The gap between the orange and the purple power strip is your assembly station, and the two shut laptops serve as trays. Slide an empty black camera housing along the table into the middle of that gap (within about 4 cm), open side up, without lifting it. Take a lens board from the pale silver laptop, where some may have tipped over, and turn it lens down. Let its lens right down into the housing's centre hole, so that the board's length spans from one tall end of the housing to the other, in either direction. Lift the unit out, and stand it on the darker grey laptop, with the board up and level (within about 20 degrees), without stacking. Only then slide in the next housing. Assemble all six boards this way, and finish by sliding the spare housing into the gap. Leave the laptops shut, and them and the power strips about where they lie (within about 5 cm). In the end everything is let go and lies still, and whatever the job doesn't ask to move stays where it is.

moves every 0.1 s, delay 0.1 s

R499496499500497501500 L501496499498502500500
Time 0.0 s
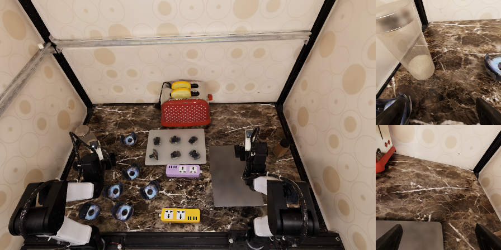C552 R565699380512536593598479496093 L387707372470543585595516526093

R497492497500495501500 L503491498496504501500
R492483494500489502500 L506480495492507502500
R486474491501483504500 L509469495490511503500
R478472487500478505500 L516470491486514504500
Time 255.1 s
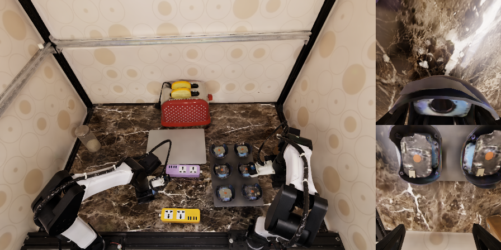C552 R579698333499600499498501600086 L446723329498600502530503405083

L506496502491500515500
L505496499493500511500
L503496497496499506500
L502497496498499503500
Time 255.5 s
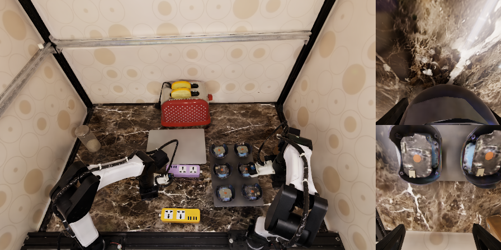C552 R579698333499600499498501600086 L447723331485599495529499404083

L504497498
L506497500
L507498500
L508498501
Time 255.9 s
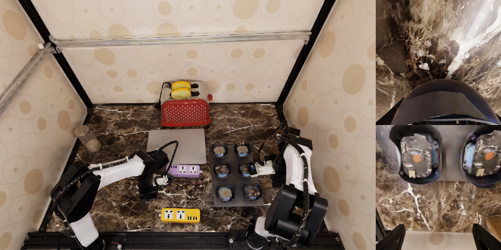C552 R579698333499600499498501600086 L446723330483598494530499405083

L506500500
L503500500
hold
hold
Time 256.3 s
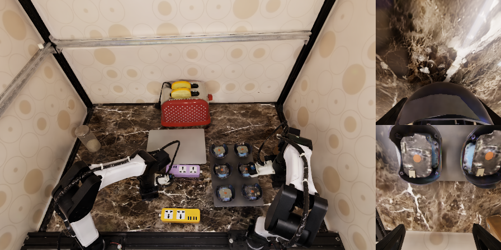C552 R579698333499600499498501600086 L447722330483598494530499405083

hold
L500500500500500499495
L500500501500500499495
L500500500500500499491
L501500500500500499491
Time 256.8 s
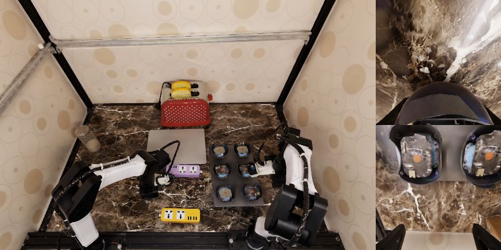C552 R579698333499600499498501600086 L447722330483598494530499405079

L501500500500500500491
L500500500500500500491
L503499500500500500495
L505499500500500500495
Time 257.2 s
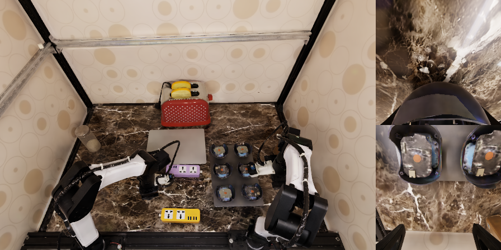C552 R579698333499600499498501600086 L447722330483598494530499405071

L512499500500500500495
L517499499500500500506
L527499497
L532499495
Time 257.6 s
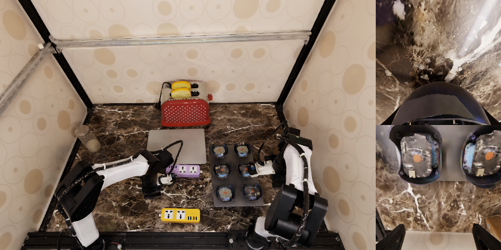C552 R579698333499600499498501600086 L451722331484599495529500404071

L539499495
L541500495
L531500495498497500500
L529500495498497500500
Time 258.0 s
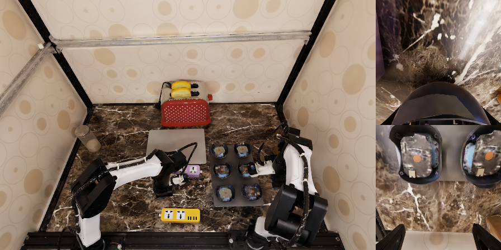C552 R579698333499600499498501600086 L463722331484599496527501404071

L526500494498497501500
L528500495498497501500
L519501494
L514500494498498502500
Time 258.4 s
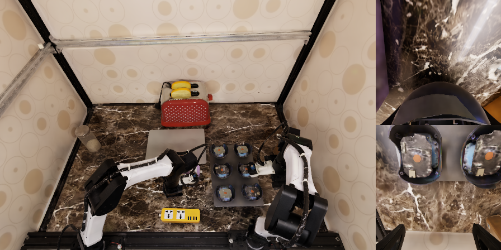C552 R579698333499600499498501600086 L474722330485599496528500404071

L511500495498498502500
L513500497
L512501496
L510501495
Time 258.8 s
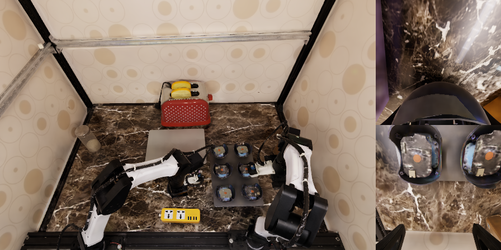C552 R579698333499600499498501600086 L479722330485599496529500404071

L508501496
L508502496
L508502496
L507502496
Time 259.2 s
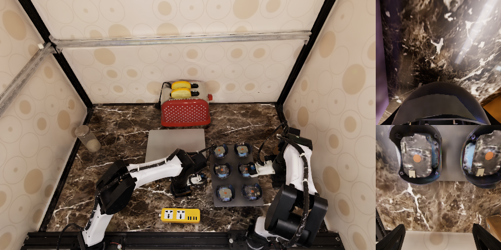C552 R579698333499600499498501600086 L482722330485599495530500404071

L505501496
L502501496
L500501497
L500501497
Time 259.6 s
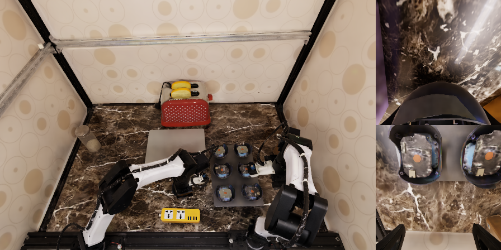C552 R579698333499600499498501600086 L483722330485599495530500405071

L500501497
L500501497
L501501498
L501501498
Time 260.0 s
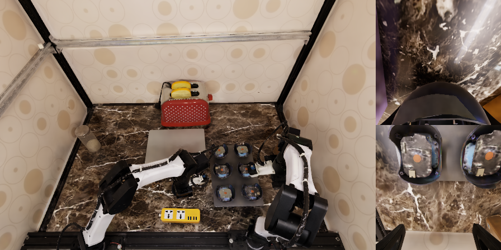C552 R579698333499600499498501600086 L483722330484599495530500405071

hold
hold
hold
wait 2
L500500500500500500522
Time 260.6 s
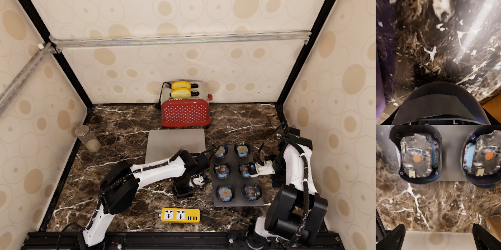C552 R579698333499600499498501600086 L483722329484598494530499405071

L500499500500500500522
L500493500500500500514
L500488500
L495476500
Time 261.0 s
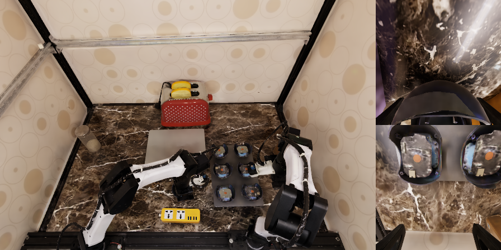C552 R579698333499600499498501600086 L483722329484598494530499405092

L490466500
L478456499
L469446499
L460447500502501497500
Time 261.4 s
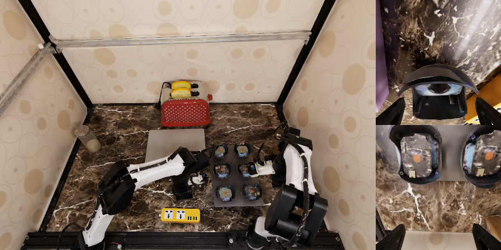C552 R579698333499600499498501600086 L481715328482598493530499405092

L452455500
L457471499
L467481499
L480490500
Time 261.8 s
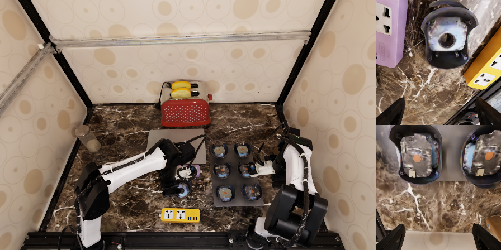C552 R579698333499600499498501600086 L470702328485599494531499405092

L487493500
L491494502
L491494502
L491494502
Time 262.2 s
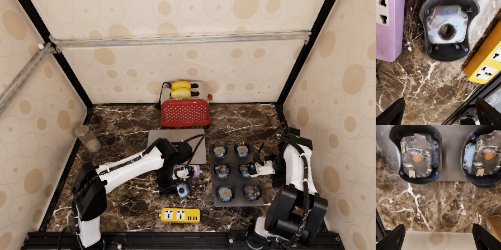C552 R579698333499600499498501600086 L468702328484598493530498405092

L491494502
L494494502
L497495502
L498498501
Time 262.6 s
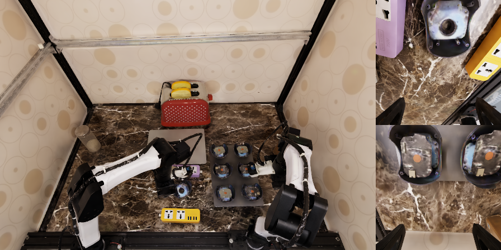C552 R579698333499600499498501600086 L467700328485599493530498405092

hold
hold
hold
hold
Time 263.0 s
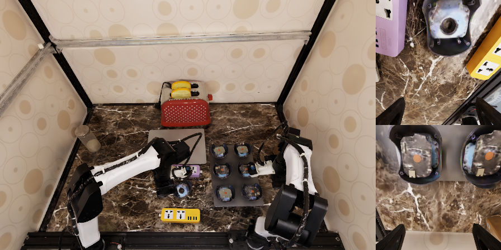C552 R579698333499600499498501600086 L466700328485599494529499404092

hold
hold
hold
hold
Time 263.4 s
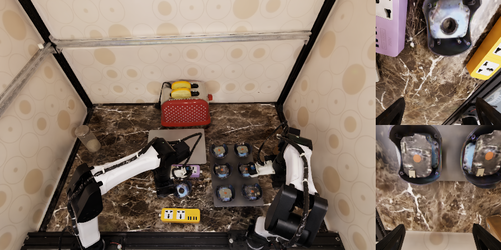C552 R579698333499600499498501600086 L466700328485599494529499404092

hold
hold
hold
hold
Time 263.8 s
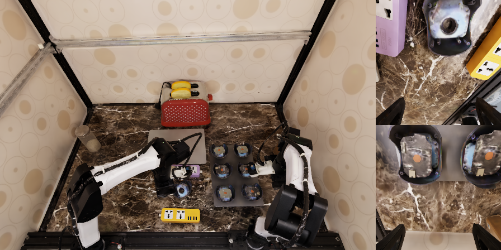C552 R579698333499600499498501600086 L466700328485599494529499404092

hold
hold
hold
hold
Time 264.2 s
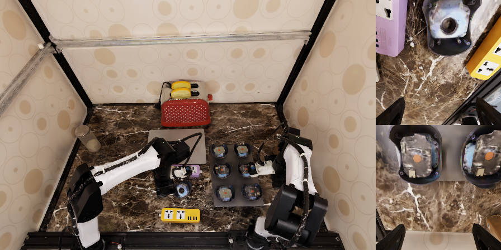C552 R579698333499600499498501600086 L466700328484599494529499404092

done
